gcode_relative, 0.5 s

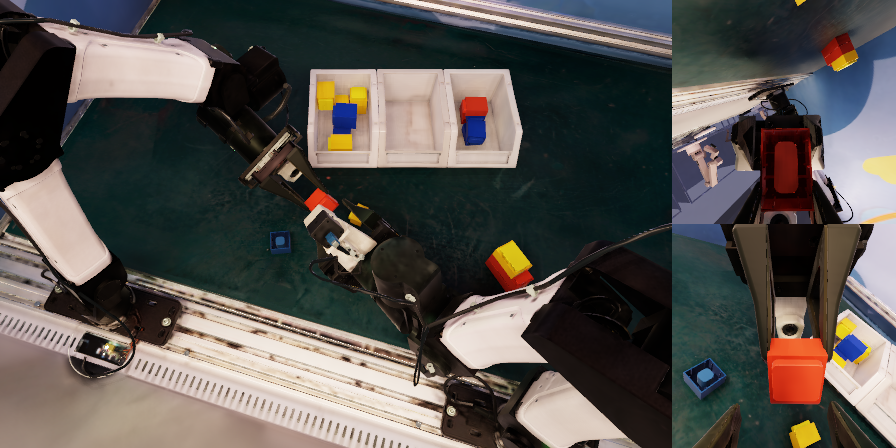R 193 9 103, 62 73 -30, 77 -49 41, 58. L 209 48 137, -36 -86 -36, 77 -49 41, 31. Camera -87 -78 699, 42 13 -90, 28 -96 -1

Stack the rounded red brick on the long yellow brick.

T1 G91 G1 X6.2 Y6.8 Z-1.4 A0.3 B0.0 C-0.2 S58.3
T2 G91 G1 X0.0 Y0.0 Z0.0 A0.0 B0.0 C0.0 S0.0
